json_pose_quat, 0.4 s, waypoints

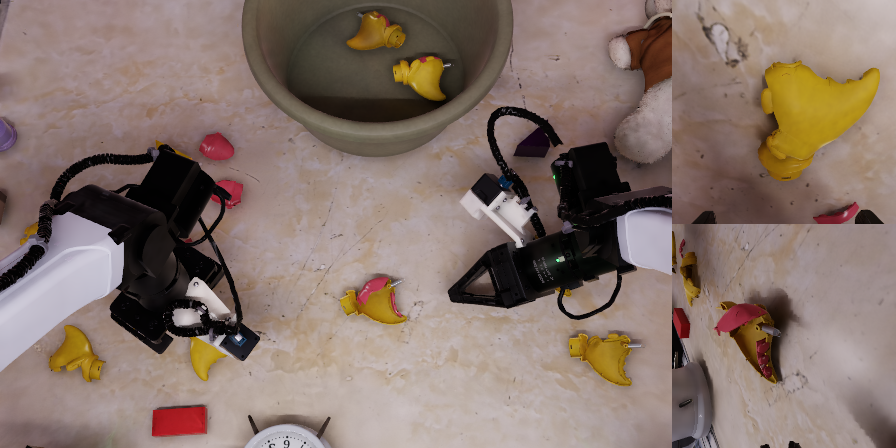R 246 -110 48, -14 81 -58, 34 -51 -79, 10. L 221 214 53, -1 1 -100, -84 55 1, 66. Camera -7 -1 850, 39 4 -92, 2 -100 -4
{"right": {"position": [0.246, -0.110, 0.048], "rotation": [0.460, -0.869, -0.184, -0.019], "gripper": 0.010}, "left": {"position": [0.221, 0.214, 0.053], "rotation": [0.002, 0.475, -0.880, -0.008], "gripper": 0.066}}

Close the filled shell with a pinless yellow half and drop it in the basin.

{"right": {"rotation": [0.460, -0.868, -0.183, -0.019], "gripper": 0.009}, "left": {"position": [0.222, 0.214, 0.049], "rotation": [0.006, 0.455, -0.890, -0.002], "gripper": 0.065}}
